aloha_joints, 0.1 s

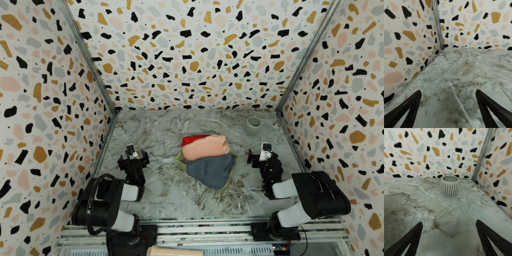R joints 4 88 10 64 9 -1, 354 -306 96, 97 -9 -24, -8 -100 6, 94. L joints -4 85 11 60 -27 0, 343 356 105, 89 39 -22, 38 -92 -10, 94. Camera -125 62 875, 64 -2 -77, -2 -100 0
[-0.070, 1.479, 0.188, 1.046, -0.476, -0.007, 1.00, 0.066, 1.534, 0.177, 1.109, 0.163, -0.022, 1.00]

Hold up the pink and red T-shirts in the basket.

[-0.082, 1.397, 0.206, 0.928, -0.451, 0.016, 1.00, 0.066, 1.534, 0.177, 1.109, 0.163, -0.022, 1.00]
